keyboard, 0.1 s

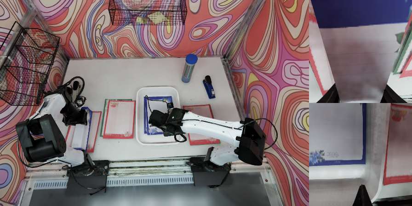R 106 781 291, 15 94 32, 98 -18 9, 0. L -383 830 334, 4 100 -8, 100 -4 4, 50. Camera 900, 1 87 49, 100 -1 0

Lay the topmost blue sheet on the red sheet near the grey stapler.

L> f5 x5
